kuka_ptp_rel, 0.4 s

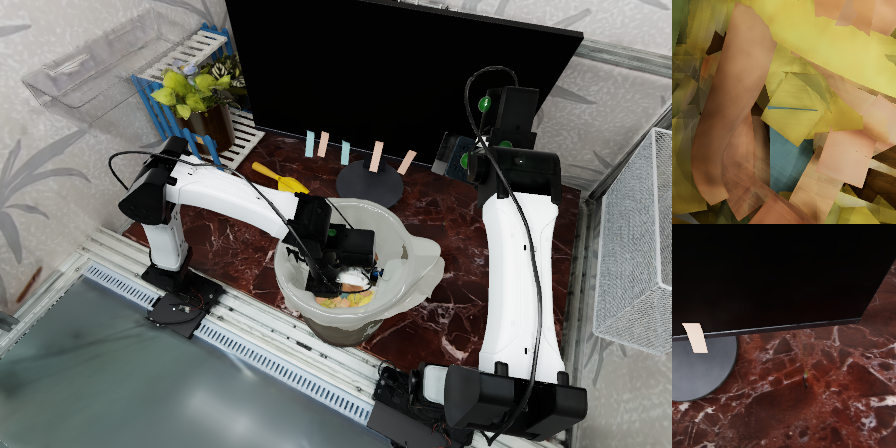R joints 17 76 93 -60 6 11, 338 -220 348, 73 12 -67, 8 -99 -8, 94. L joints -73 105 81 -60 0 0, 111 -43 99, 4 -11 -99, -95 -30 0, 24. Camera -172 -191 811, 51 25 -82, 43 -90 0

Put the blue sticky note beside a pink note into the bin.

L: PTP_REL {A1 0.10, A2 -3.47, A3 16.95, A4 -13.42, A5 -1.14, A6 -3.91}
L: GRIP(42.3)
